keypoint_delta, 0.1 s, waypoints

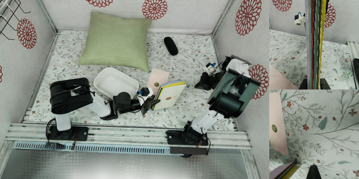R 337 750 436, -47 87 17, 84 50 -22, 0. L 109 713 341, 95 8 29, 29 -5 -96, 16. Camera 839, 0 87 49, 100 0 0

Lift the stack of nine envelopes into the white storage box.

R500501500499498500498499500 L500505502504493488496495512
